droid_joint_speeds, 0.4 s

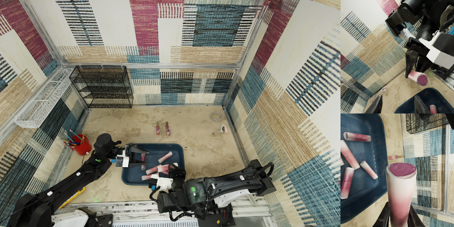R joints 94 63 54 -62 65 -6, 144 -99 234, 89 18 -41, 44 -16 88, 24. L joints -31 74 43 26 76 47, 182 8 286, -28 -96 -2, -72 23 -66, 45. Camera -116 -48 911, 65 -10 -75, -14 -99 2

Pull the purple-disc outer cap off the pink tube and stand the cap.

[0.12, 0.08, 0.02, -0.36, 0.23, 0.61, 1.00, -0.18, 0.26, 0.01, 0.71, 0.11, -0.36, 0.53]
